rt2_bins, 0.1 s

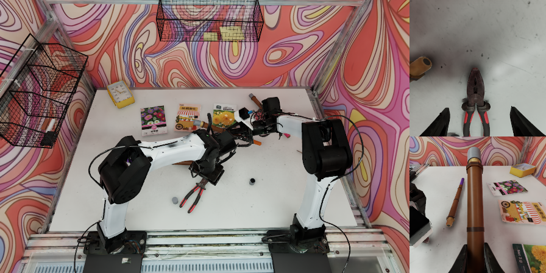R 376 -87 126, 2 96 -29, 100 -1 1, 19. L 224 0 56, 6 -1 -100, -55 -83 -2, 66. Camera -144 14 854, 57 -1 -82, -1 -100 1

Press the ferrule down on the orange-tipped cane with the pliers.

0 128 128 128 128 128 128 255 128 128 128 128 128 128 75
